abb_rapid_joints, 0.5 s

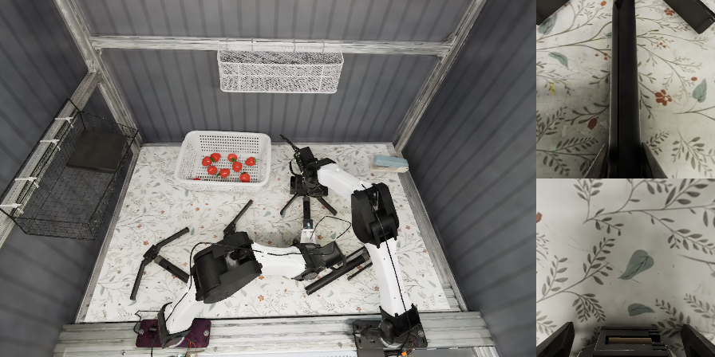R joints 24 138 110 -45 10 26, 497 -112 15, 33 -3 -94, -6 -100 1, 91. L joints -69 122 75 -18 -32 -61, 253 -95 19, 63 -14 -77, -6 -99 13, 26. Camera -122 60 912, 60 -2 -80, 0 -100 2
T_ROB_R: MoveAbsJ [23.6,137.8,110.0,-44.7,9.7,26.0], vmax, fine, tool0;
T_ROB_R: g_MoveTo 91.5;
T_ROB_L: MoveAbsJ [-68.8,121.8,75.5,-17.9,-32.4,-60.7], vmax, fine, tool0;
T_ROB_L: g_MoveTo 26.2;

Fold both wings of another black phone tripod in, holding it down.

T_ROB_R: MoveAbsJ [25.4,133.1,106.4,-55.1,5.2,28.3], vmax, fine, tool0;
T_ROB_R: g_MoveTo 92.2;
T_ROB_L: g_MoveTo 17.2;
